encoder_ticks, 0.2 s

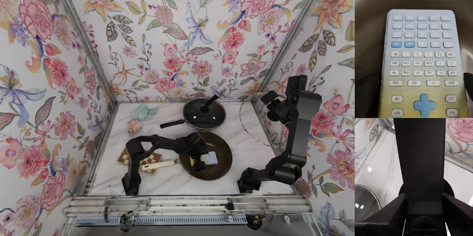R joints -19 74 106 -88 7 40, 235 -407 350, 49 -29 -82, -80 -53 -29, 28. L joints -62 107 56 -4 14 19, 167 -96 21, 4 -60 -80, -100 -8 1, 86. Camera -225 61 880, 64 -1 -77, -1 -100 -1
1833,2887,3249,1047,2123,2500,28,1345,3268,2688,1999,2210,2261,86

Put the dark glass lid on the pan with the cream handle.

1833,2887,3249,1047,2123,2500,0,1355,3230,2738,1922,2210,2258,86
